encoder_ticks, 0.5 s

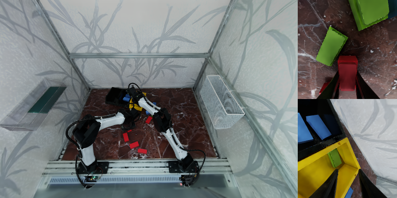R joints 38 147 133 -33 33 -30, 562 13 102, 78 -8 -62, 49 -55 68, 43. L joints -41 109 69 -47 -9 -63, 276 91 16, 13 7 -99, 37 -93 -2, 31. Camera -119 -69 881, 63 -1 -77, -1 -100 0
2483,3721,3562,1669,2422,1707,43,1580,3284,2838,1515,1951,1331,31

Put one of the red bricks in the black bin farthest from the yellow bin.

2430,3437,3283,1622,2298,1806,43,1758,3172,2951,1478,1981,1289,9
